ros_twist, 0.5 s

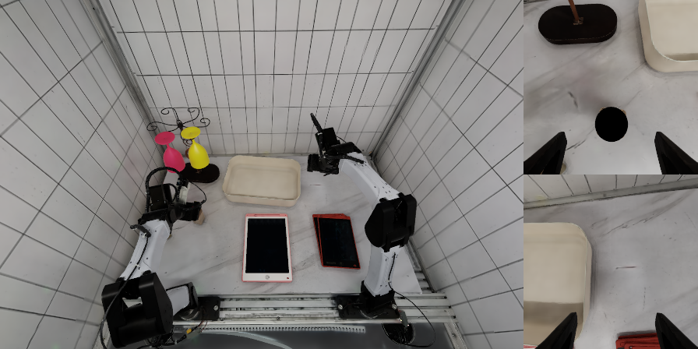R 482 -189 201, 51 -1 -86, -10 -99 -5, 71. L 328 341 154, 65 -10 -75, -16 -99 -1, 80. Camera -119 51 892, 63 0 -77, -1 -100 -1

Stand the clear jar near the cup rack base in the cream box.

right_twist: {linear: {x: 0.000, y: 0.000, z: 0.000}, angular: {x: 0.00, y: 0.00, z: 0.00}}
right_gripper: {position: 0.071}
left_twist: {linear: {x: 0.035, y: -0.002, z: -0.103}, angular: {x: 0.00, y: -0.01, z: 0.00}}
left_gripper: {position: 0.080}
